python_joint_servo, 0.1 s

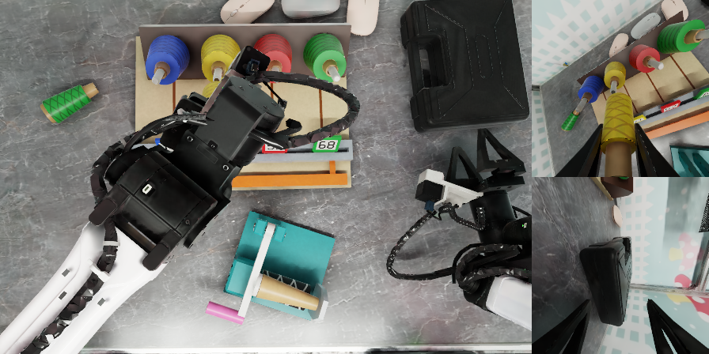R joints -22 108 22 72 -27 -90, 396 -374 76, 97 12 -22, 23 -6 97, 71. L joints -40 113 107 -54 -23 -2, 417 48 194, 60 3 -80, -39 -87 -32, 38. Camera 278 -4 719, 10 -3 -99, 0 -100 3
right.servo_j([-0.377, 1.890, 0.387, 1.260, -0.472, -1.577])
right.gripper.move(0.071)
left.servo_j([-0.697, 1.977, 1.862, -0.937, -0.398, -0.039])
left.gripper.move(0.038)

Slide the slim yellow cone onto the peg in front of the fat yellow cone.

left.servo_j([-0.698, 1.955, 1.881, -0.924, -0.420, -0.045])
left.gripper.move(0.000)
